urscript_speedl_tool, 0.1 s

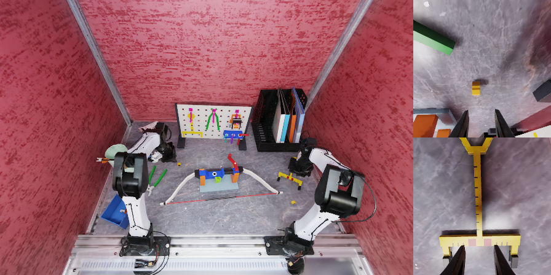R 482 827 441, 8 99 13, 89 -1 -46, 32. L -164 812 513, 32 94 10, -17 -5 98, 32. Camera 879, 1 77 63, 100 -2 0

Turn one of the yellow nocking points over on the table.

speedl(in_tool([0.000, 0.000, 0.000, 0.00, 0.00, 0.00]), a=5) # right
rq_move(172) # right
speedl(in_tool([-0.002, 0.000, -0.005, -0.01, -0.03, -0.01]), a=5) # left
rq_move(171) # left
